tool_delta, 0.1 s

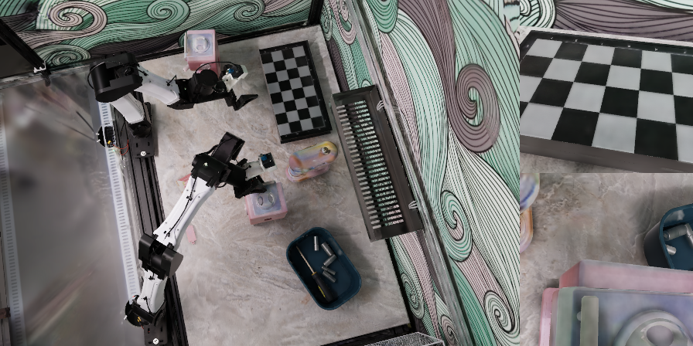R 6 1210 254, 69 71 -14, 20 -37 -91, 21. L -37 1295 618, 87 34 35, 38 -2 -92, 93. Camera 1417, 0 97 24, 100 0 0

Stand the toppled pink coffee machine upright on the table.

R506501472503500502501 L500500500500500500500
